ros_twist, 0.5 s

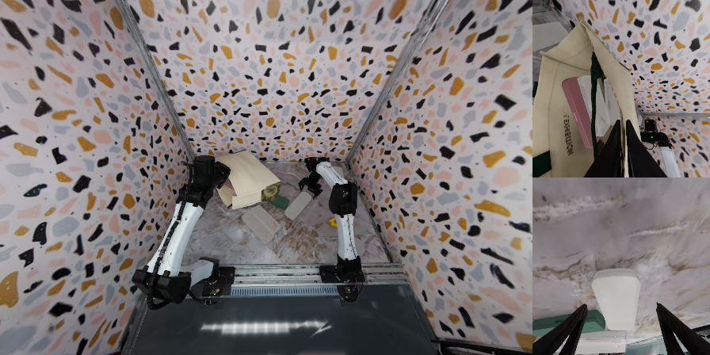R 426 -208 58, -14 8 -99, -70 -71 4, 91. L 359 232 355, 87 -18 -46, 31 -52 79, 5. Camera -131 66 885, 64 -2 -77, -1 -100 1

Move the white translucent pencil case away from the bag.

right_twist: {linear: {x: 0.001, y: -0.004, z: -0.044}, angular: {x: -0.01, y: 0.00, z: -0.01}}
right_gripper: {position: 0.091}
left_twist: {linear: {x: 0.000, y: 0.000, z: 0.000}, angular: {x: 0.00, y: 0.00, z: 0.00}}
left_gripper: {position: 0.000}
